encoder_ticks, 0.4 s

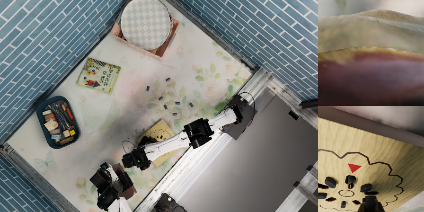R joints 61 140 122 -89 10 -33, 228 38 51, 2 -31 -95, 100 6 0, 12. L joints -6 84 59 -65 0 13, 238 280 99, -1 1 -100, -33 -94 0, 74. Camera 239 -26 1283, 6 -7 -100, -80 -60 0
2739,3640,3439,1041,2161,1677,12,1983,3006,2715,1303,2047,2201,74

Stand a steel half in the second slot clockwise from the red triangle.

2735,3649,3437,1045,2159,1673,9,1983,3006,2715,1303,2047,2201,34
